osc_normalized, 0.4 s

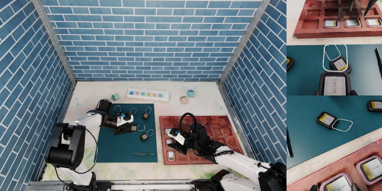R 219 -108 73, 37 68 -63, 90 -43 5, 39. L 287 116 102, 1 -86 -51, -100 -1 -1, 37. Camera -121 65 881, 64 -2 -77, -1 -100 2

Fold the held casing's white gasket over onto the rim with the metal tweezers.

[-0.128, 0.207, -0.001, -0.030, 0.032, 0.259, 0.40, -0.002, 0.002, 0.000, 0.000, 0.000, 0.000, 0.37]
